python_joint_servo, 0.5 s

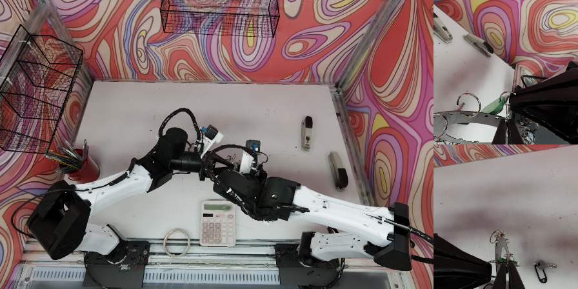R joints 71 71 62 -48 46 61, 210 -78 230, 80 11 -59, 0 -98 -17, 2. L joints -40 82 45 18 47 -25, 215 -45 217, 0 -97 -23, -76 -15 64, 2. Camera -123 -5 932, 50 0 -87, 1 -100 1
right.servo_j([1.241, 1.235, 1.080, -0.840, 0.808, 1.061])
right.gripper.move(0.002)
left.servo_j([-0.707, 1.431, 0.781, 0.311, 0.825, -0.444])
left.gripper.move(0.002)

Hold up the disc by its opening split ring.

right.servo_j([1.232, 1.234, 1.065, -0.787, 0.806, 1.032])
right.gripper.move(0.000)
left.servo_j([-0.695, 1.427, 0.773, 0.326, 0.814, -0.424])
left.gripper.move(0.000)
